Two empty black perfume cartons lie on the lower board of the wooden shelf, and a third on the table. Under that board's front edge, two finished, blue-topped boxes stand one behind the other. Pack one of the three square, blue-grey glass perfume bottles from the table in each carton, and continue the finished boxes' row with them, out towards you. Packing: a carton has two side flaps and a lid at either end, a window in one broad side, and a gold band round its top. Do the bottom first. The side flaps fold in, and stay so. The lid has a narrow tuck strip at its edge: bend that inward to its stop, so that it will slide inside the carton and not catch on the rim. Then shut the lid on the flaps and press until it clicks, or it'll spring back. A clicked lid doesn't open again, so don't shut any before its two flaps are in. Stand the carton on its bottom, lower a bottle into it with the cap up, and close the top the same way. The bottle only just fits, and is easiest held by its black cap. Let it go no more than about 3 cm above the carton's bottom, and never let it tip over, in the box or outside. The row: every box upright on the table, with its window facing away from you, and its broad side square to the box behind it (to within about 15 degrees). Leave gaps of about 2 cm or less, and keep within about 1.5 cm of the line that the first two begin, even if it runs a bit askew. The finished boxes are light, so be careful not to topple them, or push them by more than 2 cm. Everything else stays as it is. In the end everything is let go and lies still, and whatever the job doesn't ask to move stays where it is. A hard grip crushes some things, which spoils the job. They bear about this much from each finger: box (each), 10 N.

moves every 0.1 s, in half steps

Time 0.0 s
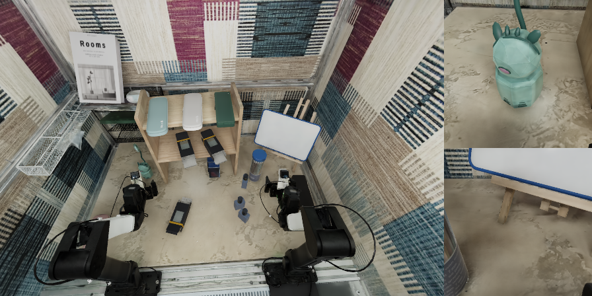C549 R567699373500525597600496501093 L402702369476541588597506524093

R490498454485478486500 L510486454488510496500
R483494408469458473500 L520472409477520494500
R486448384476450454500 L530434380480530492500
R484424385483448439500 L532416376484536491500
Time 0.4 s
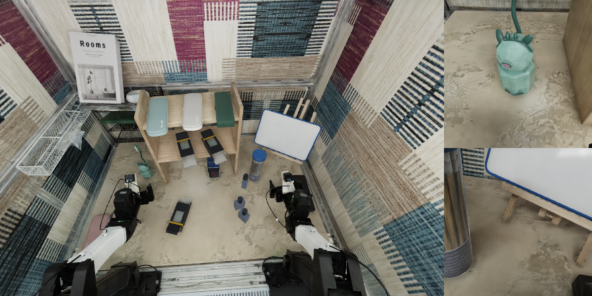C549 R568687362492525597597481513093 L404690357483542589599504517093

R445460399475444428500 L551432376480550492500
R410492414467440421500 L569446378474562494500
R369532430459436426500 L598462389473580496500
R358556437456440428500 L622476395473594496500
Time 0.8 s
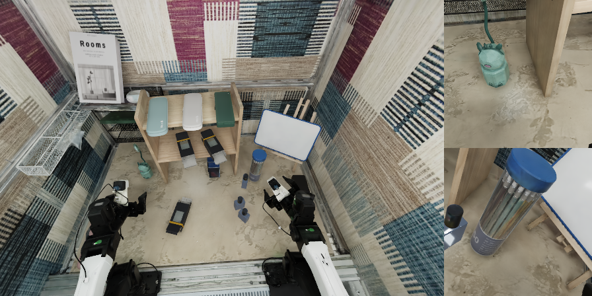C549 R551679351471537588575452545093 L411676341506544590600504491093

R362556444462446431500 L636490397481602494500
R372546452470452431500 L639492395488606489500
R381536458479452430500 L630480399504600488500
R385528463486448430500 L620470406516594489500
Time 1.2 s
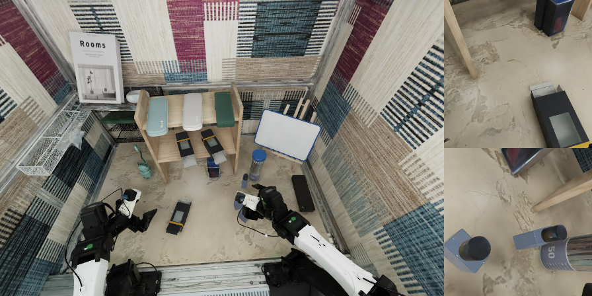C549 R525688342461564566534443575093 L427676328546550574585499448093

R386522464495442429500 L587470433518566490500
R385524463496436427500 L555472457514542493500
R384518461501432427500 L530474477511522495500
R382518462501428427500 L519476485509514496500
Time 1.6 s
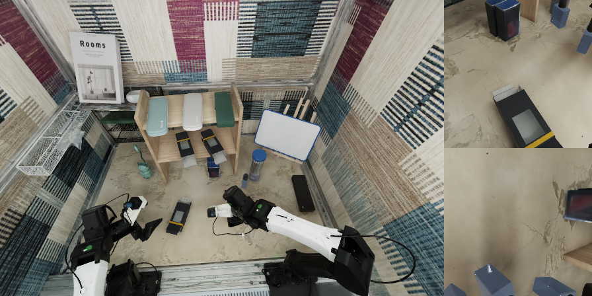C549 R502694335466581549483444581093 L435675322561546565574499432093

R382520462504424425500 L515476490508510497500
R384522461506422423500 L512476492508508497500
R390522459509416421500 L508480494506506498500
R398524458512412419500 L505488497
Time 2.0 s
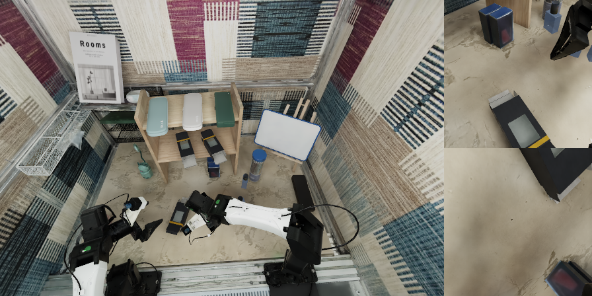C549 R477698330477589539435456562093 L436672321563543564571500430093

R409526456513408416500 L502496496
R416526456514404411500
R461518468509430431500
R506512481505458451500
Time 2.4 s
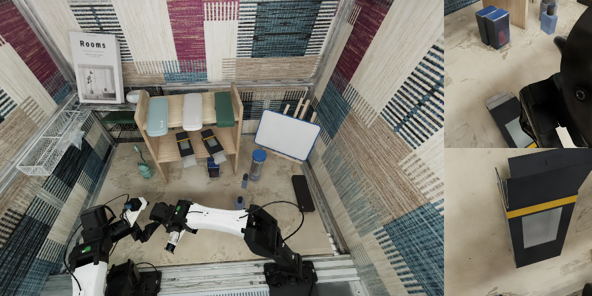C549 R458702324489592538406478526093 L437672320564543564570500429093

R542502493502480467500 L497500502
R535494498503490479500
R523492501503496486500
R518492502502498489500
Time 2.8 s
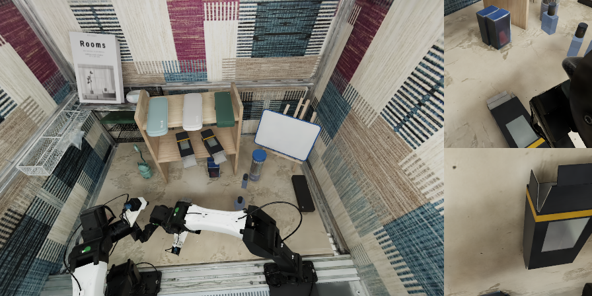C549 R462702323495592539403486521093 L436672321564543564571500429093

R514492503500500493500
R508496502
R504500499
hold
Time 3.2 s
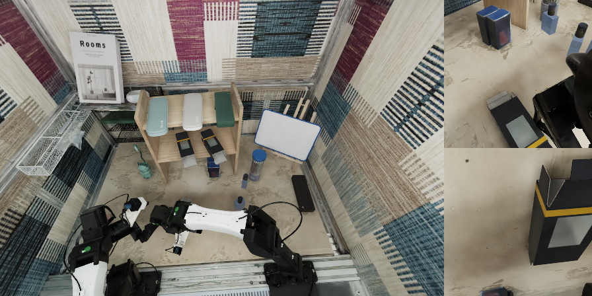C549 R463701323498592538403489520093 L436672321564543564571500429093

hold
hold
hold
L459504511489504502500
L419506519479508502500
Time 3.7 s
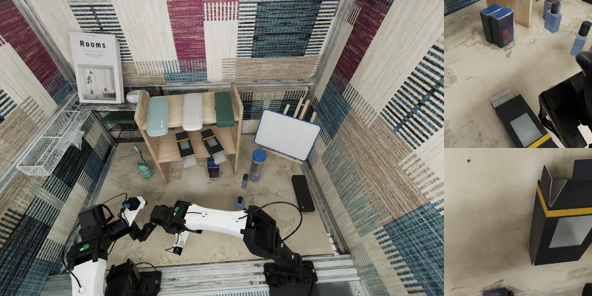C549 R463701323498592538403489520093 L432671323561545565572500431093

L384504536483512500500
L389508533494524495500
R481502496501490494500 L397502527514526495500
R462504494503480491500 L395490531529522497500
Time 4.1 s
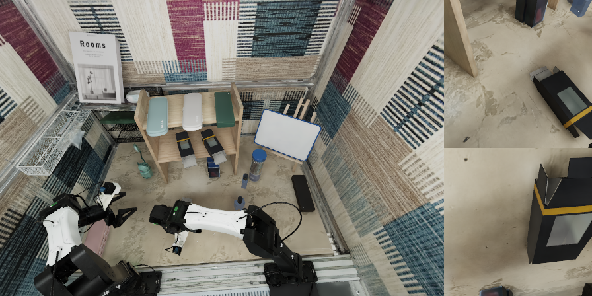C549 R461700323497592539403488519093 L406674333563550560571494430093

R448510492504472485500 L441486516527518496500
R448520485504468478500 L487488502518514495500
R444524478504464478500 L524484489510510493500
R440520476505464479500 L526482489503506491500
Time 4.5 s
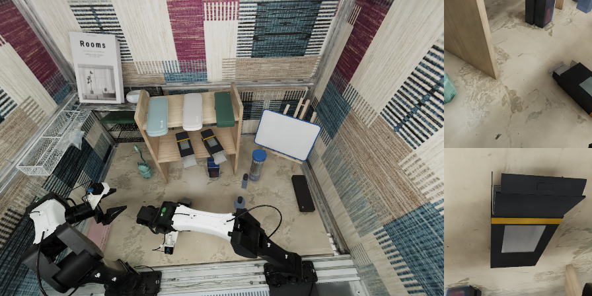C549 R450701323495591541401492506093 L398674335565546561567503426093

R465516480503472483500 L523484491500504490500
R490514485503482486500 L522486493499502488500
R512514489500490486500 L520488494498502489500
R512512492502494489500 L514492495499500491500
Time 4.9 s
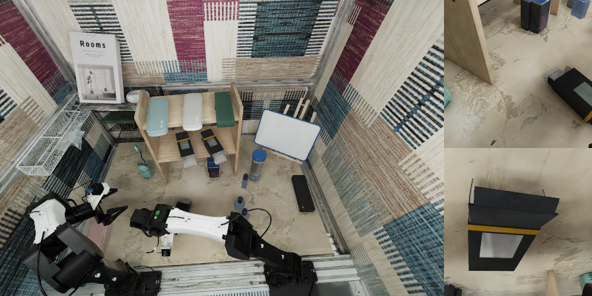C549 R446702322494591541400495498093 L400673334567543560566501425093

R507512493500494490500 L509496496
R504512492500496493500 L503500498
R504512492500496493500
R502510492 L502504499
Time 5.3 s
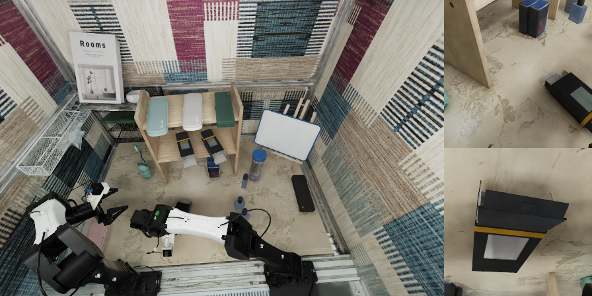C549 R447702321496591541400498496093 L401672334568542561567500425093

R501508494 L502506499
R499504498 L501506497
L499504498
hold
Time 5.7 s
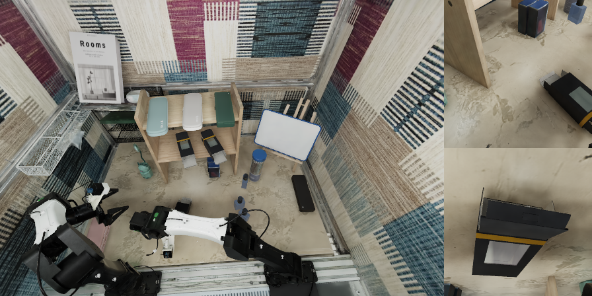C549 R447703321497591541400499495093 L401672334568542560567500425093

hold
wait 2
R498520508501498502500
R497540517501496502500
R499554523502496499500
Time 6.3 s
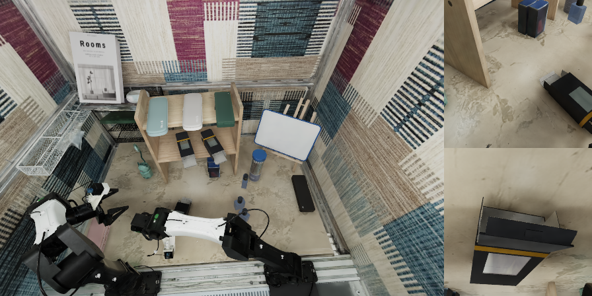C549 R447708321498591541400501493093 L401672334568542560567500425093

R498546526501496502500
R492534527
R496538529
R495534528
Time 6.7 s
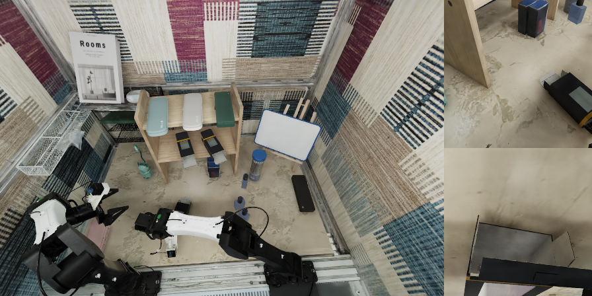C549 R447713323497591542400501492093 L401672334568542560567500425093

R496532522
R496532519
R499526513
R503526512
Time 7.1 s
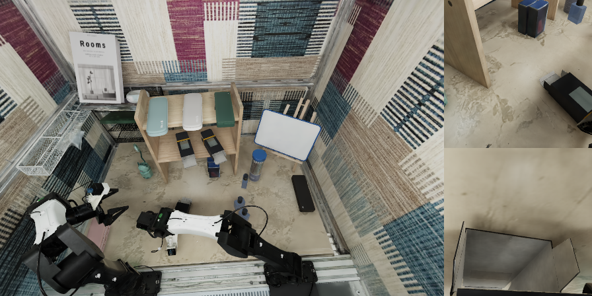C549 R446716325496591542400500491093 L401672334568542560567500425093

R506526513499500498500
R507530514
R507530514
R509528513
